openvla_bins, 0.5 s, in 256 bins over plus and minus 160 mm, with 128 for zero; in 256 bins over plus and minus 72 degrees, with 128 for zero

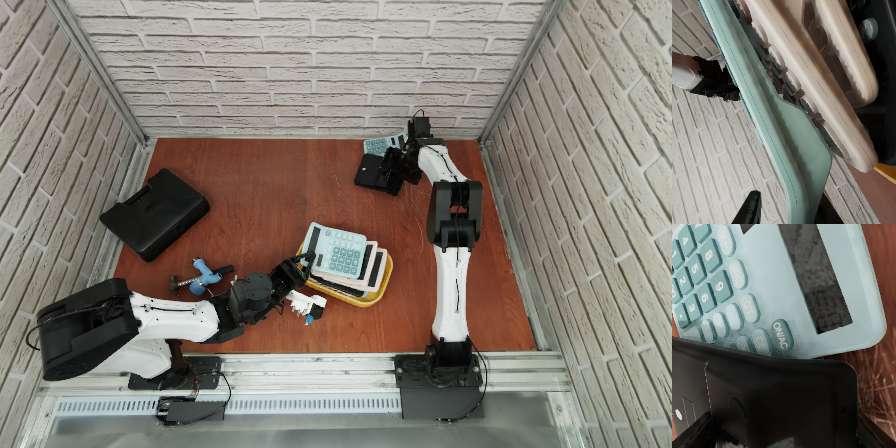R 183 -167 1118, -24 7 97, 89 41 19, 81. L -66 82 835, 61 -54 58, -46 36 81, 30. Camera 911, 2 -50 -86

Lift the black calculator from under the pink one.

130 129 128 128 128 127 166 111 136 88 125 134 123 87
